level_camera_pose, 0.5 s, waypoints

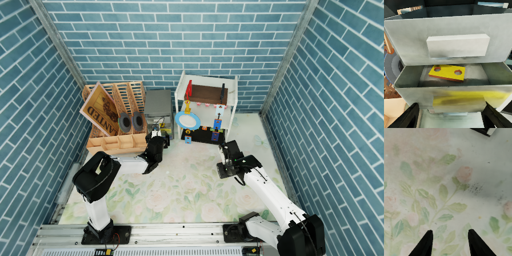R 156 758 373, -11 91 40, 97 0 26, 45. L -180 759 585, -10 25 96, 100 3 9, 76. Camera 894, 0 77 64, 100 -1 0
R539689343489591540597500526045 L455690396490525596600503509076

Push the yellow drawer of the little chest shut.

R539689343489591540597500526044 L457688404494521598600500507076
